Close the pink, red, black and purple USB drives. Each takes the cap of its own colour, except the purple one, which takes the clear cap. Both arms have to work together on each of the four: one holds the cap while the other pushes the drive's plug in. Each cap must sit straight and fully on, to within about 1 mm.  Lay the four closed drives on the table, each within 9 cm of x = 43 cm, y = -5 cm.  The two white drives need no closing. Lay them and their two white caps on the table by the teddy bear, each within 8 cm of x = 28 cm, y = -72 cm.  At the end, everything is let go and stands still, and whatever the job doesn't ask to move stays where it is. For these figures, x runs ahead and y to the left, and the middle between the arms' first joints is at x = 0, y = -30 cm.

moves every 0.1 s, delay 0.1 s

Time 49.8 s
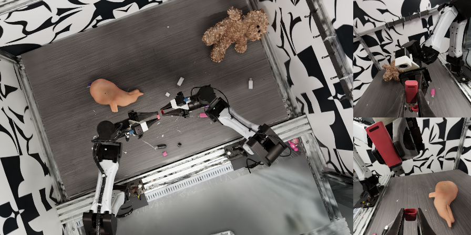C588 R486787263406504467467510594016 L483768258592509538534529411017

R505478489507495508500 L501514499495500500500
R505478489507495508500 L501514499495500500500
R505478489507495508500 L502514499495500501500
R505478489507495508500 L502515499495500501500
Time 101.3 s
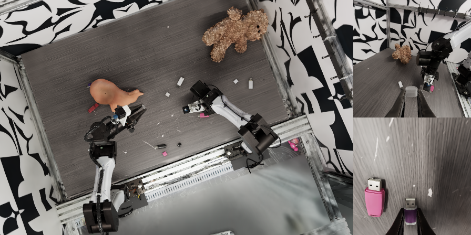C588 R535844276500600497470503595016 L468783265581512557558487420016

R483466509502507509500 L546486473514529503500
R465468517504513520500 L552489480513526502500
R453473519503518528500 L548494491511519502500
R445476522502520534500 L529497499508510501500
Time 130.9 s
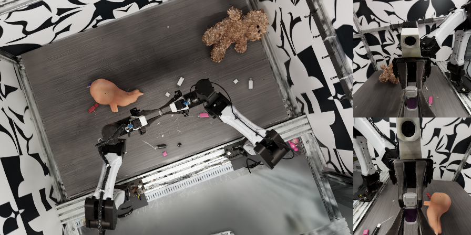C588 R485776263409507459459489591016 L484772261592500540539517410016

R510430484520494522500 L501562501470501502500
R510430484520494522500 L501562501470501502500
R510430484520494522500 L501562501470501502500
R510430484520494522500 L500562501470501502500
R510430484520494522500 L500562501470501502500
R510428483521494522500 L500568501468501503500
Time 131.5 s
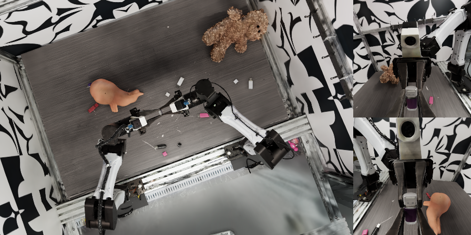C588 R485775262409507460459488590016 L484772261592499540539519410016

R510431484520494522500 L500573501466501503500
R509440485518494520500 L500580502463501503500
R509446486517495519500 L499586503461501504500
R509446486517495519500 L499586503460501504500
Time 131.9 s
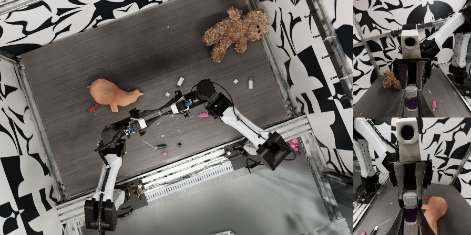C588 R485771262409506460459484590016 L484768260592496539539524411016

R509447486517495519500 L499587503460501504500
R509447486517494519500 L499587503460501504500
R509447486517494519500 L499587503460501504500
R509447486517495519500 L499587503460501504500
R509447486517495519500 L499587503460501504500
R509447486517495518500 L499587503460501504500
R509447486517494518500 L499587503460501504500
R509447486517494519500 L499587503460501504500
R509447486517494519500 L499587503460501504500
R509447486517494519500 L499587503460501504500
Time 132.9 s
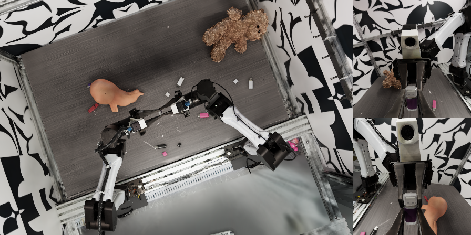C588 R485771262409506460459484590016 L484768260592496539539524411016

R500500500500500500500 L500500500500500500500
hold
L500505501
R501504501 L501513504494500501500
R500509503 L500518506492500501500
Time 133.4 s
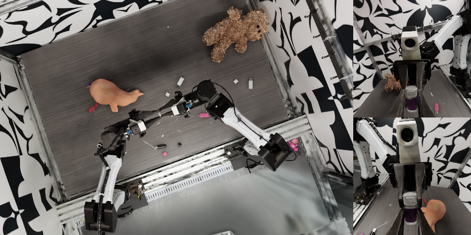C588 R485768261409504459459480589016 L485764259592493539540528412016

R500511503497501498500 L500518507491500502500
R500510503497501498500 L500518506491501502500
R500511503497501498500 L501517506491501502500
R500511503497501497500 L501516505491501502500
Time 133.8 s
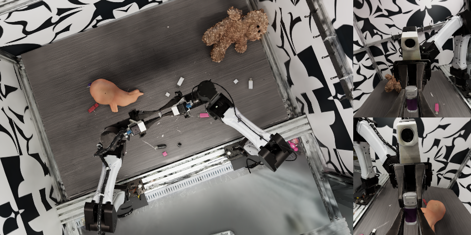C588 R485767261409504459459480589016 L485764259592493539539528412016

R500512504497501497500 L500516506491500501500
R500513504497501497500 L500516506491500501500
R500514504497501497500 L501516506491500501500
R500513504497501497500 L501515505491500502500
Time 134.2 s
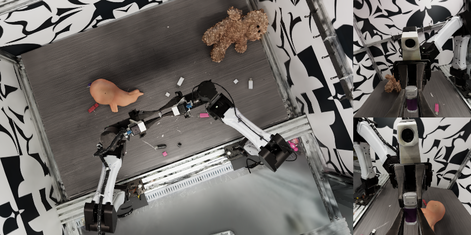C588 R485767261409504459459480589016 L485763259592493539539528412016

R500514504497501497500 L501514505491500502500
R499514504497501497500 L500515506491500502500
R499515505497501497500 L500516506491501501500
R499516505497501496500 L500516506491501501500
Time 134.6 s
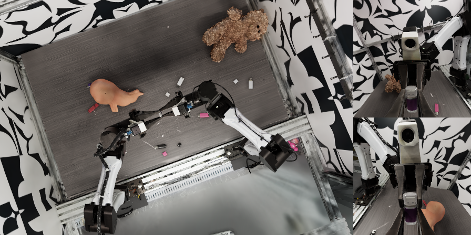C588 R486766261409503459459479589016 L485763259592493539539528412016

R499516505497501496500 L500517506491501501500
R499517505495500496500 L500520507487500501500
R499517505493500496500 L500523507484500502500
R499518505492500495500 L500527506480500502500
R499518504491499495500 L500531506477500502500
R499520505491499495500 L500535506475500502500
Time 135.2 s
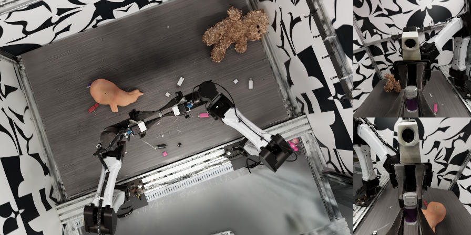C588 R486765260409502458458481589016 L485762259592494540540526412016

R499521505490499495500 L500538507474500503500
R499522506490499495500 L500542507472500503500
R499523506490498495500 L500546507470500503500
R499524506491499495500 L500548507472500503500
